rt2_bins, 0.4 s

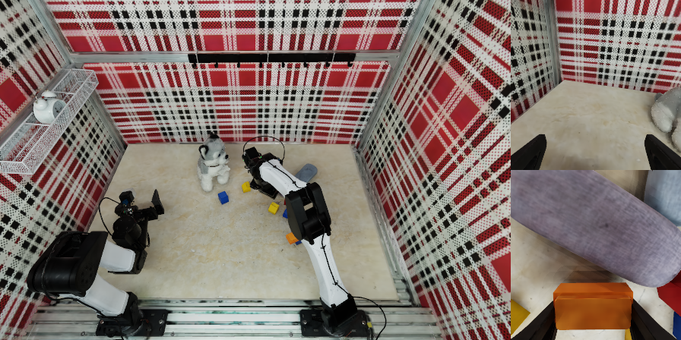R 463 -120 37, 26 -19 -95, -53 -85 2, 61. L 370 333 141, 98 18 -3, 18 -98 6, 95. Camera -119 -73 887, 63 1 -78, 0 -100 -1

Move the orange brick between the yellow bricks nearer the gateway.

0 103 165 135 127 131 169 199 128 128 128 128 128 128 0
